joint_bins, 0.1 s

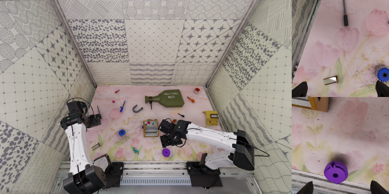R joints 60 80 58 -62 0 47, 124 -88 101, 4 9 -100, 21 -98 -8, 76. L joints 27 61 65 -68 2 6, 214 405 208, 41 15 -90, 34 -94 0, 92. Camera -128 62 882, 63 0 -77, 0 -100 0

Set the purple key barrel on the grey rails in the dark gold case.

133 130 127 129 129 131 207 128 128 128 128 128 128 255
